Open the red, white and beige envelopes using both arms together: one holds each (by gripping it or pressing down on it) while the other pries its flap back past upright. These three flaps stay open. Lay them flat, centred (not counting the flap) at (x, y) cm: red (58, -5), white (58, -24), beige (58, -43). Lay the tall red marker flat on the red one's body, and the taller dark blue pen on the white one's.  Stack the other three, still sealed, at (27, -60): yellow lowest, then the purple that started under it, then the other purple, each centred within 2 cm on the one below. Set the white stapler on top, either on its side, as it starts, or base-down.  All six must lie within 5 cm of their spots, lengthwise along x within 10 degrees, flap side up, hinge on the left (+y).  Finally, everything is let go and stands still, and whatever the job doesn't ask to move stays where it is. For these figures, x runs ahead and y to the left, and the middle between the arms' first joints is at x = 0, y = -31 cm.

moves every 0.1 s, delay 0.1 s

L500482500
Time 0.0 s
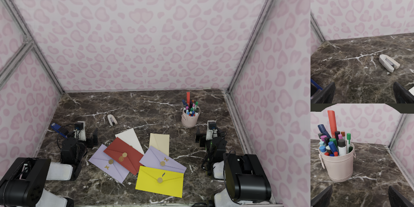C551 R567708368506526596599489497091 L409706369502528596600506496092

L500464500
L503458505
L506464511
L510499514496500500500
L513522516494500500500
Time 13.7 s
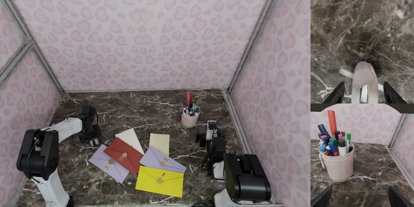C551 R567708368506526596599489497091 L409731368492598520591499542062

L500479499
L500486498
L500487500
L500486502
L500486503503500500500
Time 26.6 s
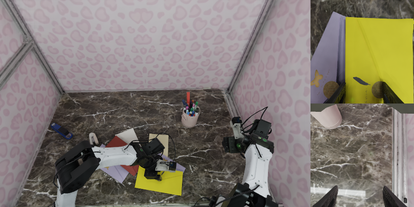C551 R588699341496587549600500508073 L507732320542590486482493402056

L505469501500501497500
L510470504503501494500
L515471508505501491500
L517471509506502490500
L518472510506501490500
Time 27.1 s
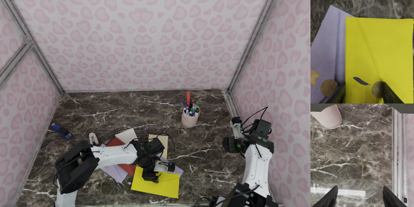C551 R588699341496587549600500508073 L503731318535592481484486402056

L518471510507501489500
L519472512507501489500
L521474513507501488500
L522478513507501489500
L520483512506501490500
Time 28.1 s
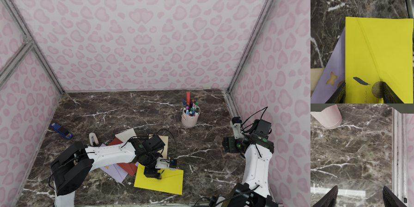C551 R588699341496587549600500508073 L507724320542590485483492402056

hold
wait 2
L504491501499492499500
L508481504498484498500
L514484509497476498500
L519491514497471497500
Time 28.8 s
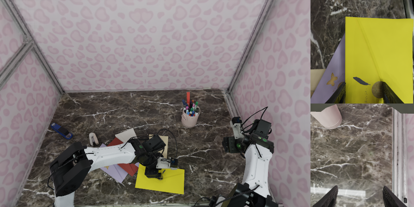C551 R588699341496587549600500508073 L508723320543589486485491401056

L521501518497468498500
L520508518496467499500
L521510520496466499500
L521514521496466500500
L520517521495465500500
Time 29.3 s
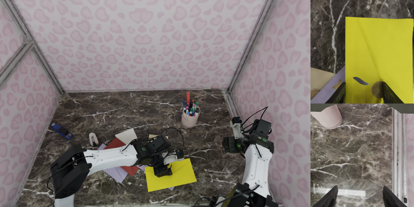C551 R588699341496587549600500508073 L517717324552586499519488403056

L519517521495465500500
L519516522495465500500
L519516522496465500500
L518517522496465500500
L516518522496465500500
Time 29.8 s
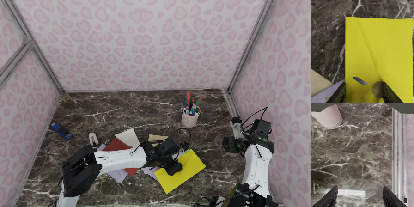C551 R588699341496587549600500508073 L525718328552584511548482414056

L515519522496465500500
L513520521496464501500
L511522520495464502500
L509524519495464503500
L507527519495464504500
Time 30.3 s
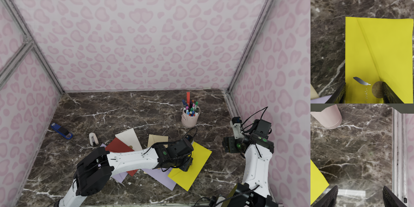C551 R588699341496587549600500508073 L536718333550582527575473440056

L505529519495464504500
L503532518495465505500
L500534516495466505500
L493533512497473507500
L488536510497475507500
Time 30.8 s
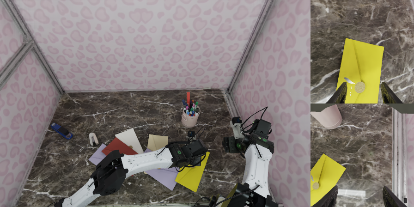C551 R588699341496587549600500508073 L545719338543582538590466471055

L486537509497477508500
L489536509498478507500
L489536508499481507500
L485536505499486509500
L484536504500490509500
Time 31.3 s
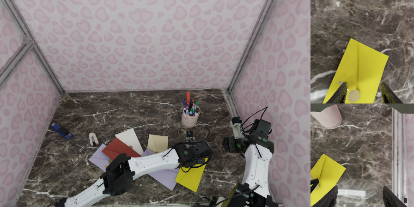C551 R588699341496587549600500508073 L547723340536583542593464491055

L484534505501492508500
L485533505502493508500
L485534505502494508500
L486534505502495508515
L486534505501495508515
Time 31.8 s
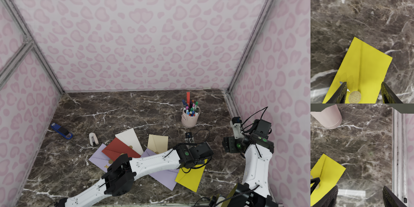C551 R588699341496587549600500508073 L546725339534584543594465495058

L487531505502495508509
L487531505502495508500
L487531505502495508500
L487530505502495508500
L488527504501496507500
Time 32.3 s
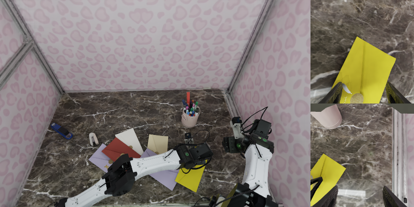C551 R588699341496587549600500508073 L546727340531584543594467496069

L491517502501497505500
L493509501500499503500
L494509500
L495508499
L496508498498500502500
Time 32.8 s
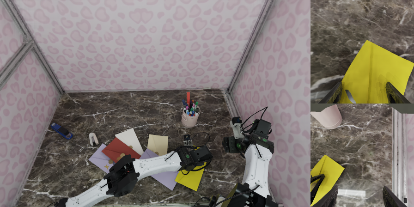C551 R588699341496587549600500508073 L544730341527584547595470498069

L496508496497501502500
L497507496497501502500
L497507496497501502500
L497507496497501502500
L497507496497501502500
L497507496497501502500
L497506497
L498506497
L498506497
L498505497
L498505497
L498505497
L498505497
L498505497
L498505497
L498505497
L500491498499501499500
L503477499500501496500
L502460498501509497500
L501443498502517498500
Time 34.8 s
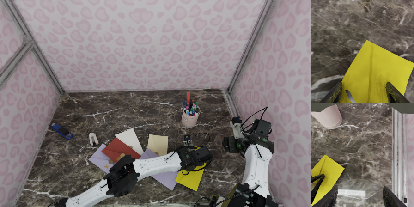C551 R588699341496587549600500508073 L544730341528584547595470498069

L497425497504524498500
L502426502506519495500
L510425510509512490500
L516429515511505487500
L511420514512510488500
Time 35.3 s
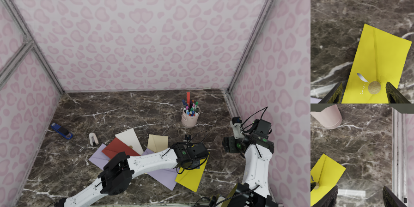C551 R588699341496587549600500508073 L539728336528590533596478481069

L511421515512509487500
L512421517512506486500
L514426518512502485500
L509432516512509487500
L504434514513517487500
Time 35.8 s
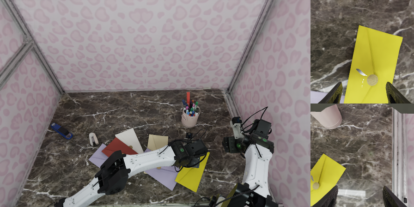C551 R588699341496587549600500508073 L539723335530591530593478472069

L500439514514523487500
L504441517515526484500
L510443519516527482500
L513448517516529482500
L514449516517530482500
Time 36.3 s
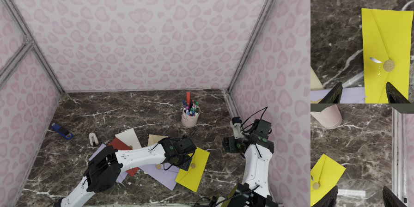C551 R588699341496587549600500508073 L530726334533593519585480451069

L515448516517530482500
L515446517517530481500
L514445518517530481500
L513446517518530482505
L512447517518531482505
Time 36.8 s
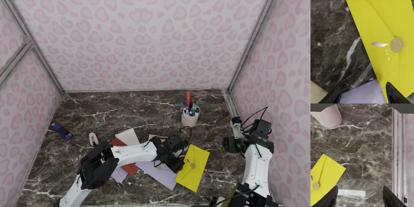C551 R588699341496587549600500508073 L524731333539592502560476423070

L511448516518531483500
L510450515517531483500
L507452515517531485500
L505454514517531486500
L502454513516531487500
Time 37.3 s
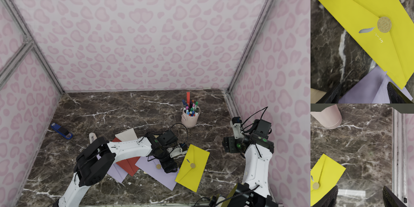C551 R588699341496587549600500508073 L521731332543589488528475407074

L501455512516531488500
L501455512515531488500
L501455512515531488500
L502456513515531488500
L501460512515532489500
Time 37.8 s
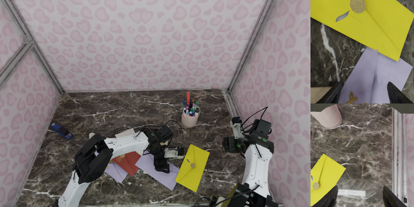C551 R588699341496587549600500508073 L515729330539588475493476403074

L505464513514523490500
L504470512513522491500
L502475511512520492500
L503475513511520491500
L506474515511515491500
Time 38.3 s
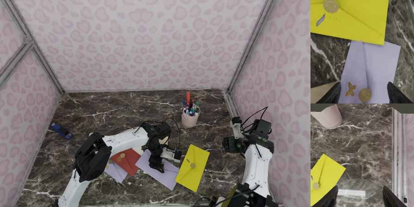C551 R588699341496587549600500508073 L512726329533588467466479408074

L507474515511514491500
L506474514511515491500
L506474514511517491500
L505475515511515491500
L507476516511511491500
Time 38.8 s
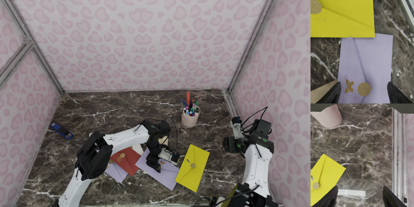C551 R588699341496587549600500508073 L510726328528589463450480415074

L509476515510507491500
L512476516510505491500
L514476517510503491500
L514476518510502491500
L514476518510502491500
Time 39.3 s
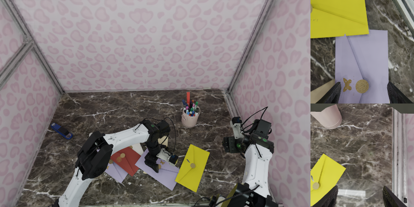C551 R588699341496587549600500508073 L509725327526589462445481419074

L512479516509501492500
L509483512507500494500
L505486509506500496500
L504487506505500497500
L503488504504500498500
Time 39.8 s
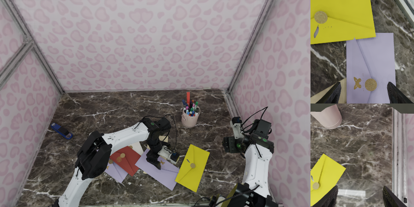C551 R588699341496587549600500508073 L511722331531589466443488419074

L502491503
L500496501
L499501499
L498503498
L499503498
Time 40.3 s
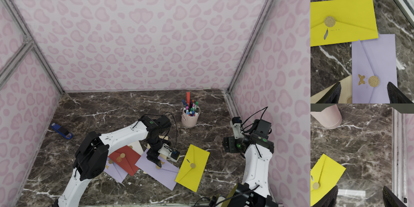C551 R588699341496587549600500508073 L512719332533589469442493419074

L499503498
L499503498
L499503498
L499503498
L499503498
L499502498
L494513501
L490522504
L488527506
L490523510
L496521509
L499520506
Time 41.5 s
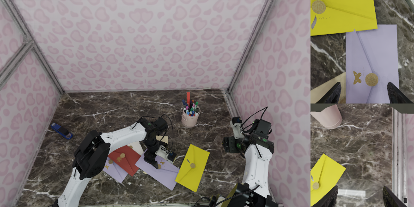C551 R588699341496587549600500508073 L508725332531590468443490418074

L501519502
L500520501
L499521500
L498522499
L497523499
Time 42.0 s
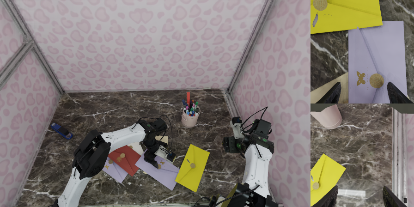C551 R588699341496587549600500508073 L508728334533589470443494418074

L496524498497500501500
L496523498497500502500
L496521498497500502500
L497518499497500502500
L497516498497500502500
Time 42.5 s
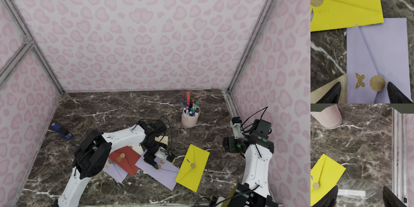C551 R588699341496587549600500508073 L508730334533589470443494418074

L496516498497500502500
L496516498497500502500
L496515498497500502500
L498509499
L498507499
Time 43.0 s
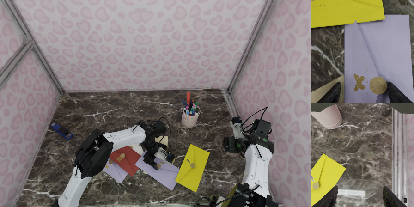C551 R588699341496587549600500508073 L508732333533589469443492418074

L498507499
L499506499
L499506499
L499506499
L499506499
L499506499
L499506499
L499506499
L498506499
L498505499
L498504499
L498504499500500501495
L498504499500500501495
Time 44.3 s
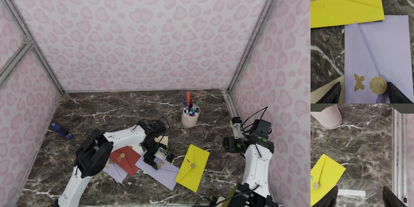C551 R588699341496587549600500508073 L508732333533589468443492418074

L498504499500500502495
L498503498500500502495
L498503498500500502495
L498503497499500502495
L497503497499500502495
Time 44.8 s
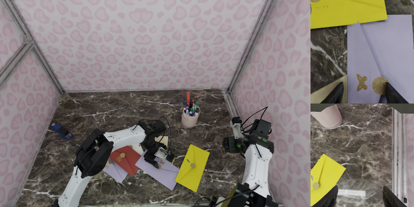C551 R588699341496587549600500508073 L508732334534589469443494418065

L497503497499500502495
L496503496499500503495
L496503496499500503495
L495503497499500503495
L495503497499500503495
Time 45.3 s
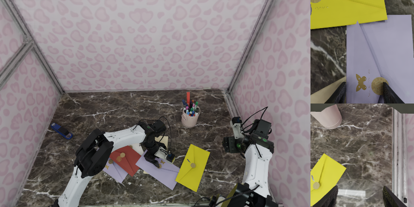C551 R588699341496587549600500508073 L509732335535588469443494418057

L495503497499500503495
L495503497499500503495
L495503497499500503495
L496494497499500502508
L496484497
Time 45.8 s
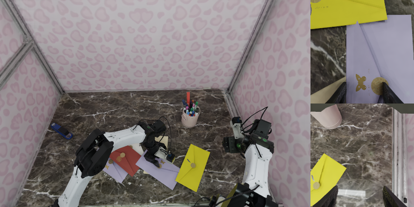C551 R588699341496587549600500508073 L509732335535588469443494418055

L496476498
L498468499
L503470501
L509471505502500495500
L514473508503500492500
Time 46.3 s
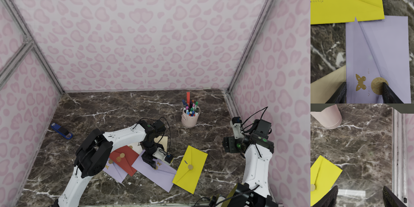C551 R588699341496587549600500508073 L504731332526590465444485419055

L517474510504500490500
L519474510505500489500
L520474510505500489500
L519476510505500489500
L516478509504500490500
